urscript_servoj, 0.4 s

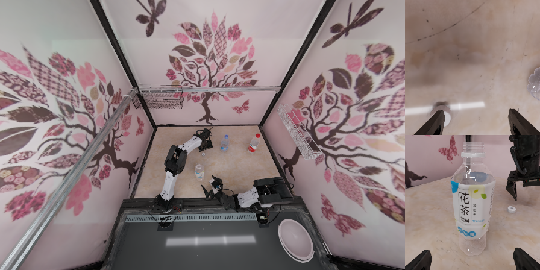R joints 93 95 19 63 53 10, 117 29 114, 77 62 -14, 63 -78 2, 91. L joints -32 125 99 -43 6 -44, 420 25 61, 27 -26 -93, 15 -94 31, 68. Camera -126 63 894, 64 0 -77, -1 -100 -1
servoj([1.6219, 1.6635, 0.3296, 1.0970, 0.9212, 0.1756]) # right
rq_move(6) # right
servoj([-0.5644, 2.1796, 1.7347, -0.7588, 0.0998, -0.7642]) # left
rq_move(68) # left

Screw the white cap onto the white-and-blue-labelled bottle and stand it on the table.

rq_move(4) # right
servoj([-0.5797, 2.2501, 1.9259, -1.0271, 0.0171, -1.1229]) # left
rq_move(79) # left
